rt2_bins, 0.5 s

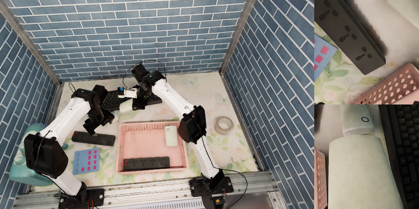R 406 35 172, 13 47 -87, 99 -7 11, 69. L 289 199 142, -4 1 -100, 67 -74 -4, 84. Camera -119 -46 904, 57 -4 -82, -9 -100 -1

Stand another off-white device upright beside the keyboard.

0 138 128 83 128 132 131 175 111 124 130 128 128 90 22
